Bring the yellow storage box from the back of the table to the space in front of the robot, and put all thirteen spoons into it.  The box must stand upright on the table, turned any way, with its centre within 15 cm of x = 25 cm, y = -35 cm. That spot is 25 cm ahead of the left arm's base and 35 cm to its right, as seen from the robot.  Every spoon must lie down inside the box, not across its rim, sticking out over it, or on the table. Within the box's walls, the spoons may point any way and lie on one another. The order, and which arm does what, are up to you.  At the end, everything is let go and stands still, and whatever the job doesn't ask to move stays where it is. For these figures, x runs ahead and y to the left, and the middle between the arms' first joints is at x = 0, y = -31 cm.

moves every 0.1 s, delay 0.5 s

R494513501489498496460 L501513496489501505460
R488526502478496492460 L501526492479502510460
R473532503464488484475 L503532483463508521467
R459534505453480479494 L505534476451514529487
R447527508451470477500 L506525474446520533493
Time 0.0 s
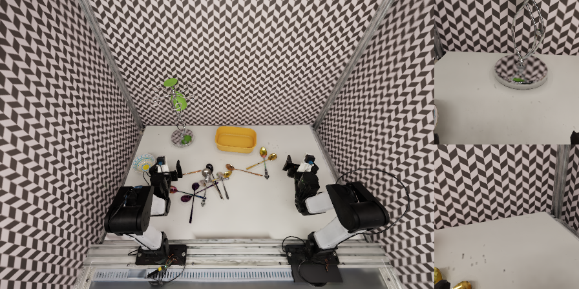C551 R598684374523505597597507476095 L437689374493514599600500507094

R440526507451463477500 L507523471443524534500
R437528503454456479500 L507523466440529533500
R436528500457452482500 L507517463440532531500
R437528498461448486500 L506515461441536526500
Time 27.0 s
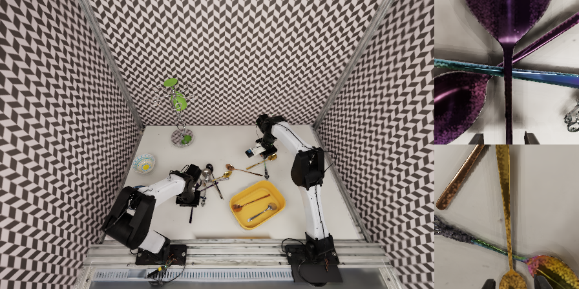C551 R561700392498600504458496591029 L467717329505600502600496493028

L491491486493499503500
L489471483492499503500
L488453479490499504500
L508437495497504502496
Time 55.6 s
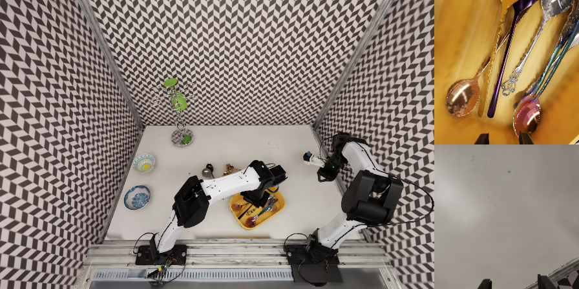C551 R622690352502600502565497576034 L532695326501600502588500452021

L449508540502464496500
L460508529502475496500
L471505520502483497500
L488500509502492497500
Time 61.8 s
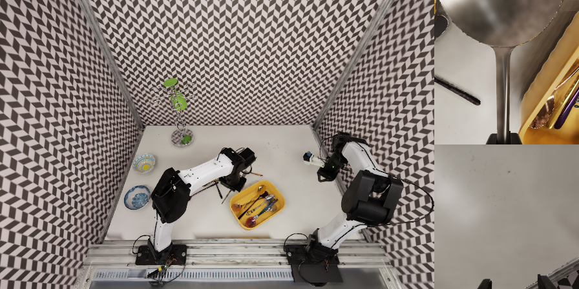C551 R622690352502600502565497576034 L517695340507600506580498440006

L522498497502507495494
L516493501502503494494
L512493503501501494494
L511493503501501495494
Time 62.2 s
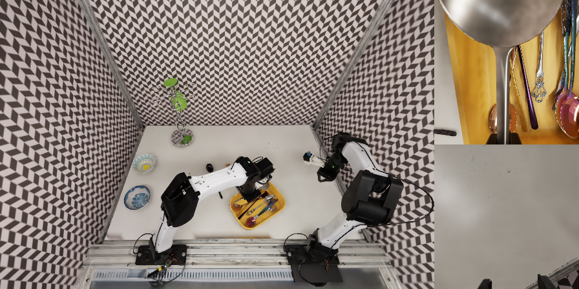C551 R622690352502600502565497576034 L533696332513599507547500412006

L511493503501500495494
L511493503501500495494
L509495503501500495494
L506497501500500497494
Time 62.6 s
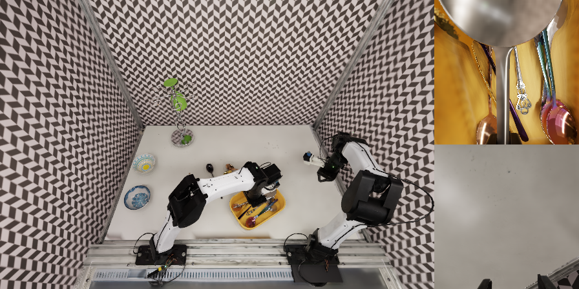C551 R622690352502600502565497576034 L538698329513599506539501408006

L503499500
hold
hold
hold
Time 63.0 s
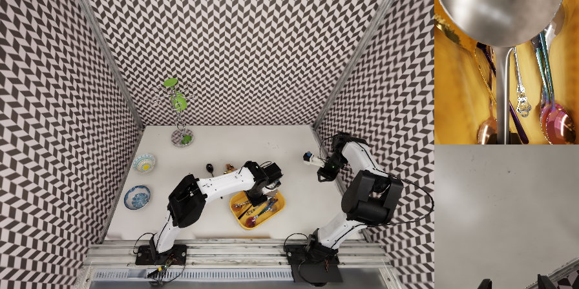C551 R622690352502600502565497576034 L540697330515599507539501408006

hold
hold
L503507502501500498494
L507515503502500497494
L505530503
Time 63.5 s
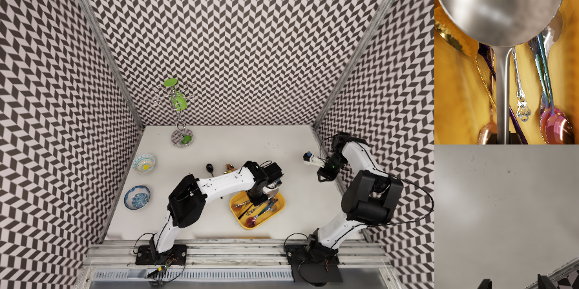C551 R622690352502600502565497576034 L541696330517598508539501408006

L501541501
L498543499499500501494
L497540499499500502494
L498530499
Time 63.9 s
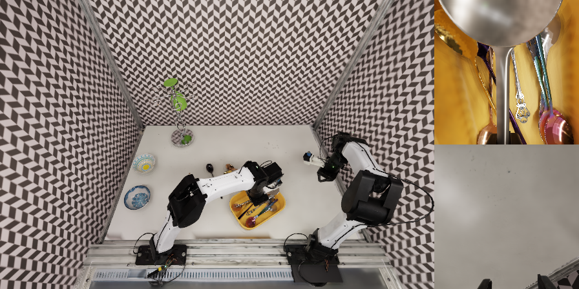C551 R622690352502600502565497576034 L542697330519598508538500408006

L497522499499500501494
L497515499499500501517
L496512499499500502517
L491502496498500504513
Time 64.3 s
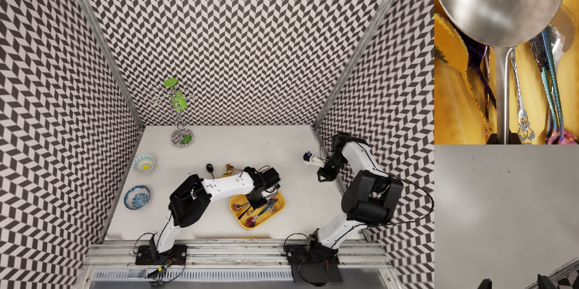C551 R622690352502600502565497576034 L542707330519598508538500408006

L486494494497500506500
L482471495497500508500
L480448496497500508500
L468444515498501507500
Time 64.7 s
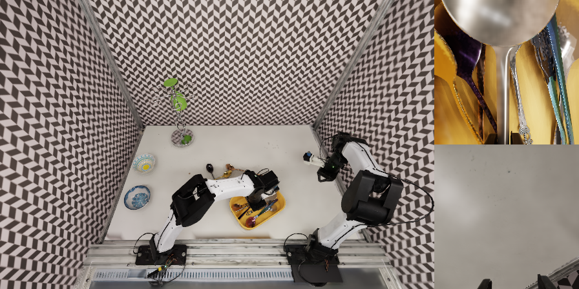C551 R622690352502600502565497576034 L543711330520598508538500408015

L451452533499501508500
L430476547498499511500
L423493552498499514500
L424505548498499514500
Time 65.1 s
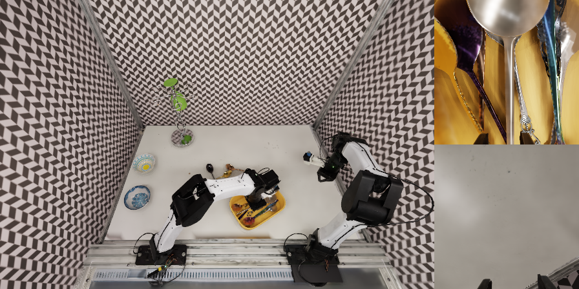C551 R622690352502600502565497576034 L542707330517598507538500408022

L428510546498500513500
L436517542498500510500
L441525540498499508500
L455528526497499507500
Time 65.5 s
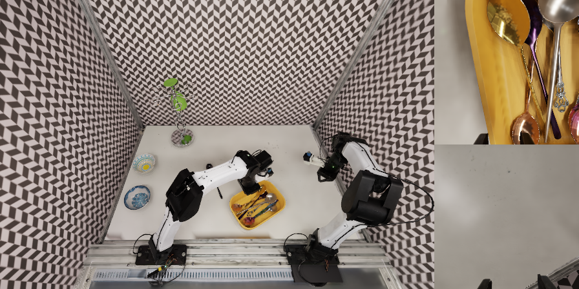C551 R622690352502600502565497576034 L531695343514599507541501409022

L466529514496500507500
L480521503497502506500
L490514497498502505500
L492510495498502504500
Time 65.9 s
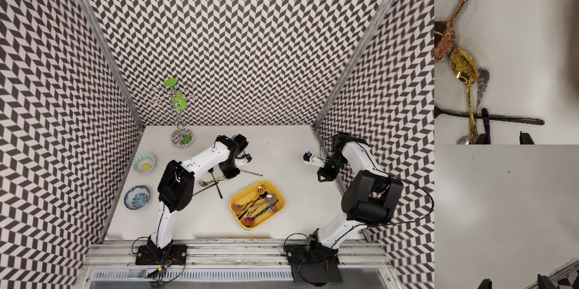C551 R622690352502600502565497576034 L510696361507600507546503411022

L492510494498501504500
L492510494497501504500
L492509493497500504500
L493506495498500504500
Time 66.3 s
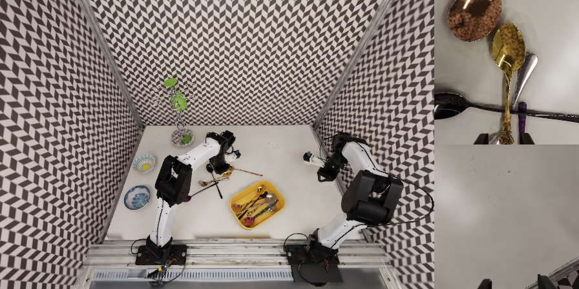C551 R622690352502600502565497576034 L501702368504600506548503413022

L495505495498500503500
L496504497
L497502497
L498502497
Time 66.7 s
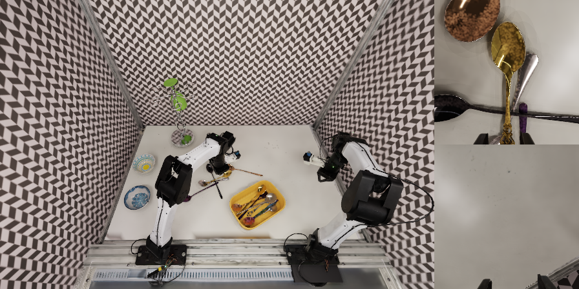C551 R622690352502600502565497576034 L500703368503600506547504412022

L499501498
hold
hold
hold
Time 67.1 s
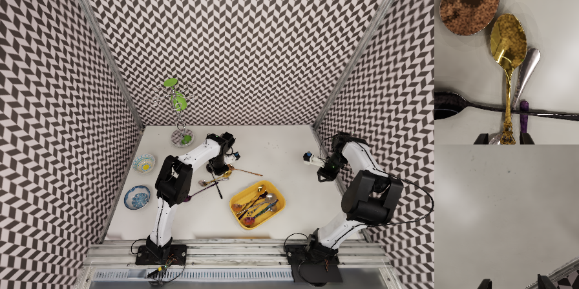C551 R622690352502600502565497576034 L499704367501600505547504412022

hold
hold
hold
hold
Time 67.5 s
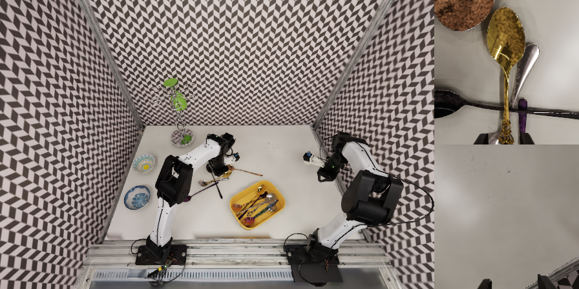C551 R622690352502600502565497576034 L499704366500600504547503412022

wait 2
L504505503
L507511505502501499500
L508519507
L509524507503501498500
L507527504
L505526502501501499500
L505521503
L505517504
L504516503
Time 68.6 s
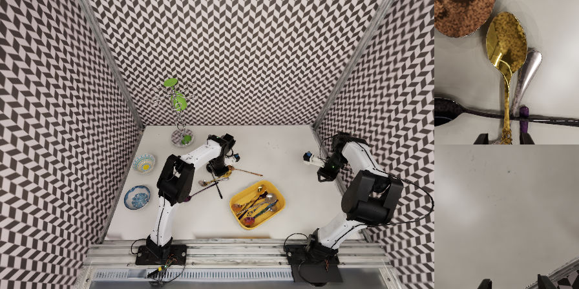C551 R622690352502600502565497576034 L499707367500600504547503412022

L504516502
L504517502
L503517502
L502519500
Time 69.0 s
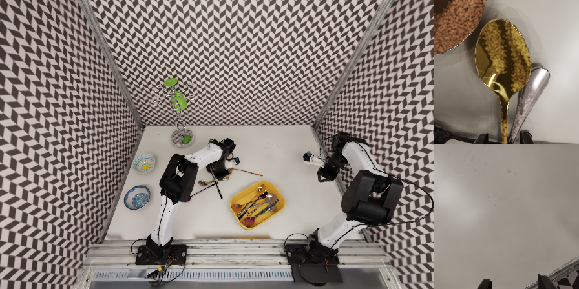C551 R622690352502600502565497576034 L500715367500600503547503412022

L501523499500501500500
L501524498500501500478
L501525498499501500478
L495507494497500503493
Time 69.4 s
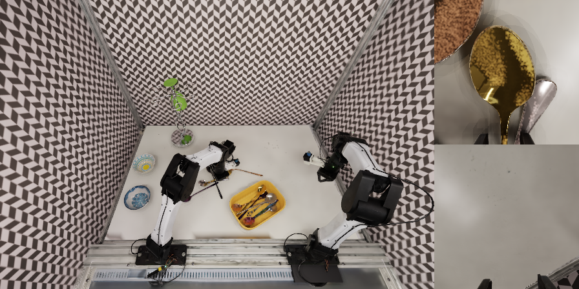C551 R622690352502600502565497576034 L500718367500600504547503412022

L492488488494500504495
L492469487494500504495
L493451488495500503495
L515436487500499499495
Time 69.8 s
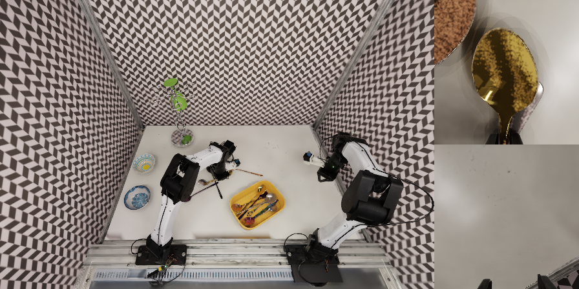C551 R622690352502600502565497576034 L501718367501600504546503411007

L532426481503497496495
L553438463503497494495
L565453447502497494495
L566470437499497496495
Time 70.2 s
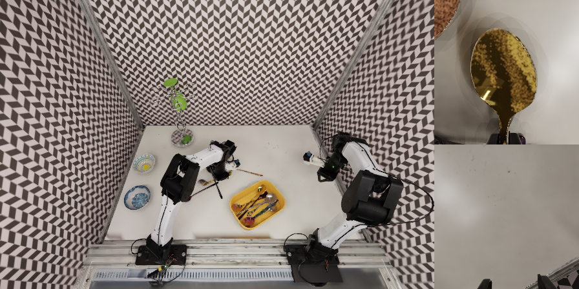C551 R622690352502600502565497576034 L499715365497600500545501411006

L566479437498496496495
L566486442498496496495
L565496443497497498495
L559507448497498499495
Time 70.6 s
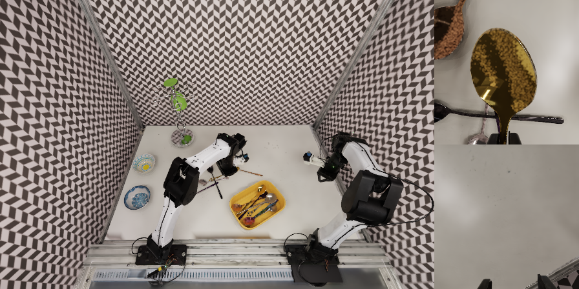C551 R622690352502600502565497576034 L511699360500600503544503410006

L554512454498498499495
L539511467498497499495
L529507479499497498495
L513502491499496499495
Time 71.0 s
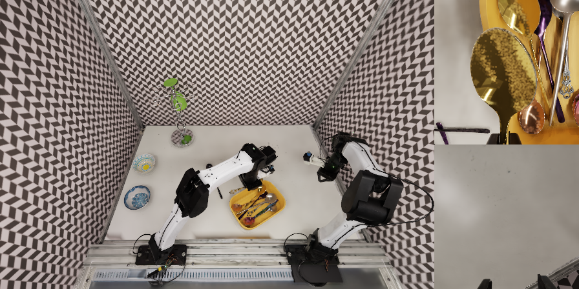C551 R622690352502600502565497576034 L536692341505600504539502408006

L504498498499495499495
L501496500499496499495
L501497500499497499495
L502497500499497499495
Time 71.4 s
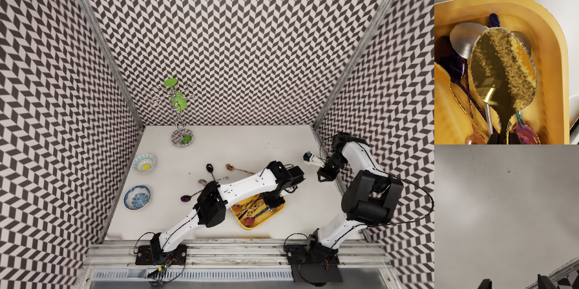C551 R622690352502600502565497576034 L554696325506600503534501406006

L502498500499497499495
hold
hold
hold
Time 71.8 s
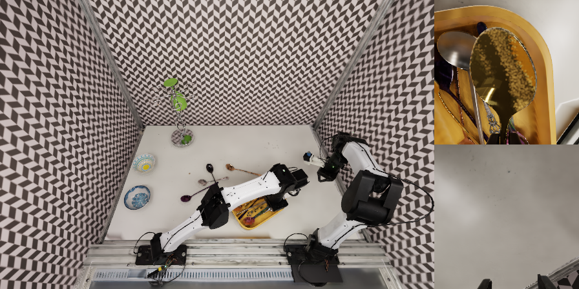C551 R622690352502600502565497576034 L556697324506600503536501407005

hold
hold
hold
L503508502501501499495
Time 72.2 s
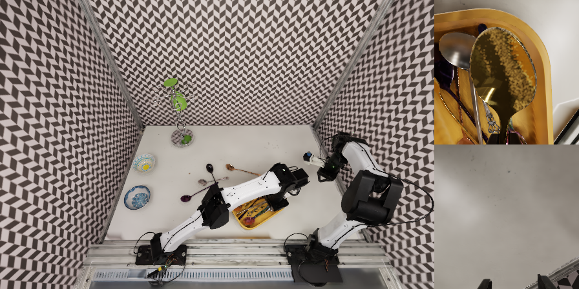C551 R622690352502600502565497576034 L557696324506600503538500407005

L507517503501501498495
L505530502500501500495
L503535501500501500495
L503532501500502500495
L502527501500502500495
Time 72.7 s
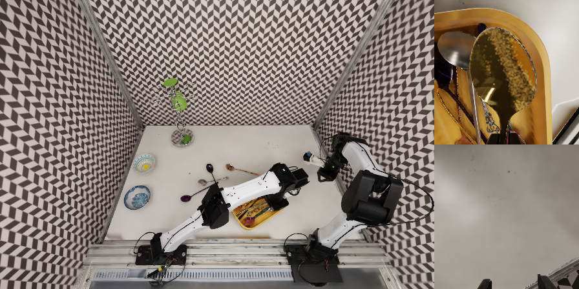C551 R622690352502600502565497576034 L557696324506600502538500408005

L505515502
L503514501501501499495
L501511500500501500517
L501507500501501500517
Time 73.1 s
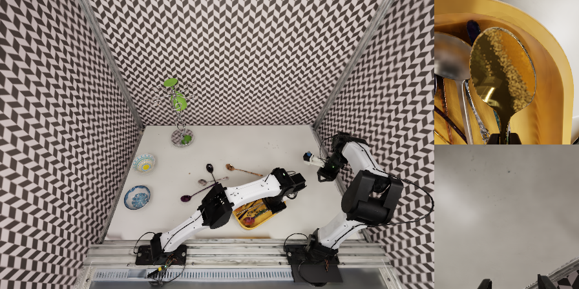C551 R622690352502600502565497576034 L556707323502600501538500408005

L500496500501502499513
L498486499
L496462501502499495507
L495437503503497492507
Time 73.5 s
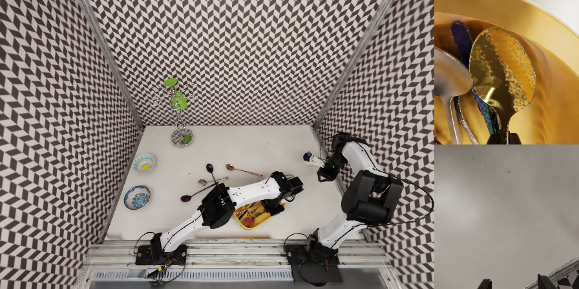C551 R622690352502600502565497576034 L556712324502600500538500408008

L481432518503481489500
L468432532503465487500
L448455542500454491500
L441478546499449495500
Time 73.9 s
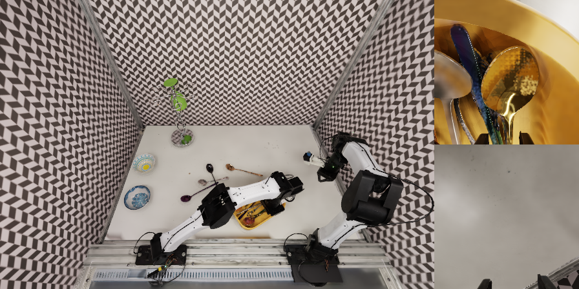C551 R622690352502600502565497576034 L556712324502600500538500408022

L441497544497449498500
L443503541497450499500
L445499541499451498500
L445494543501451497500
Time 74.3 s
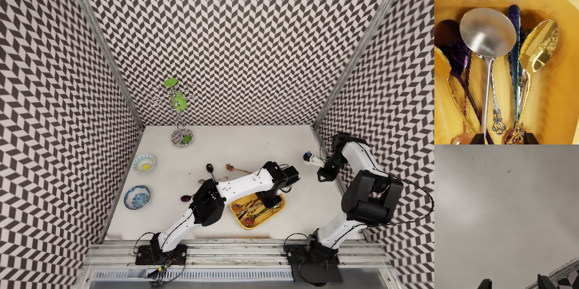C551 R622690352502600502565497576034 L548697329507600502556498417027

L444492544502453497500
L444495543502456498500
L446503541503462498500
L450511538503467498500
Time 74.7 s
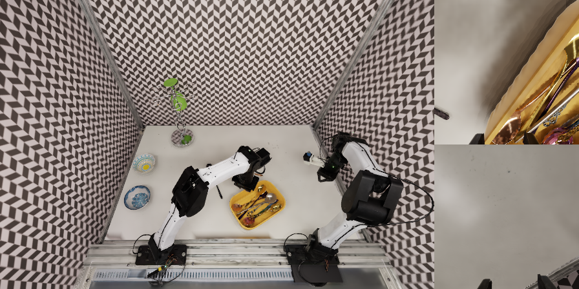C551 R622690352502600502565497576034 L526698343503600501591498458027

L462511526503477499500
L474507518503485499500
L489502508503493499500
L497500502503498499500
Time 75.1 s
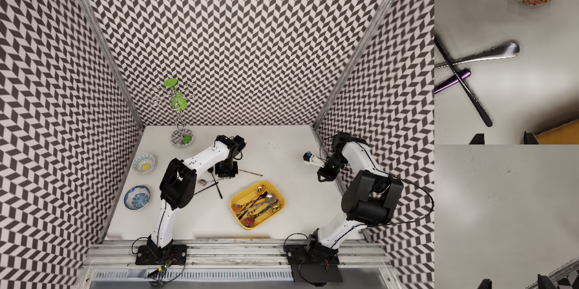C551 R622690352502600502565497576034 L506700358502600500600498506027

hold
L500498498
L501497498
L501496497
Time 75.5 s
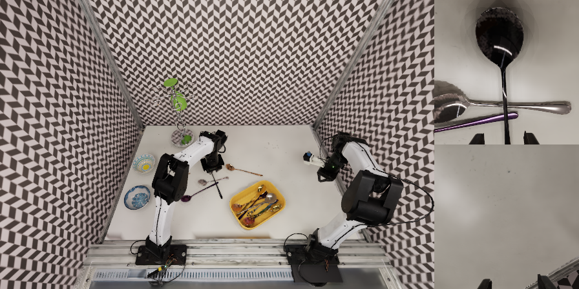C551 R622690352502600502565497576034 L492704366502600501594498533027

L500495498
L501493499
L501492501
L501495501
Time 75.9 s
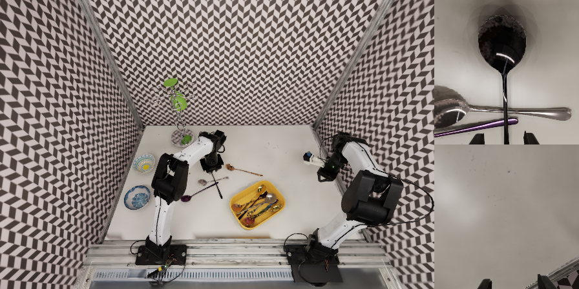C551 R622690352502600502565497576034 L492705367502600501594497534027

hold
hold
hold
hold
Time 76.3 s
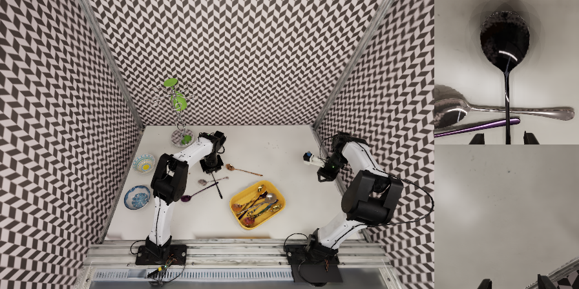C551 R622690352502600502565497576034 L491705366503600502594497534027

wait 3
L500508503500499500508
L502516507501498500508
L502528507501498500505
L501538506
L499541503
L499538503498499501500
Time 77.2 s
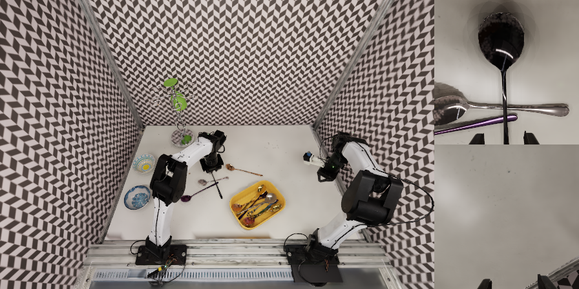C551 R622690352502600502565497576034 L492704367503600503594496534029

L500530504
L501525504
L500524502
L499524501
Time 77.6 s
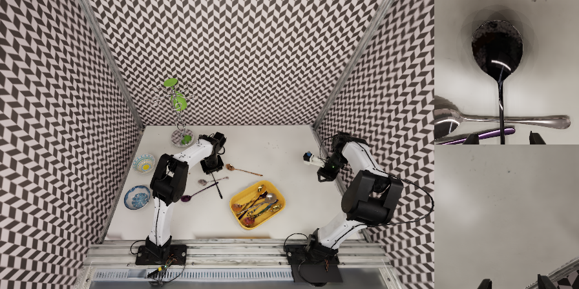C551 R622690352502600502565497576034 L492709368504600505594495535035

L498525500497499501482
L497526499497499502482
L497523497497499502472
L498523497496499501481
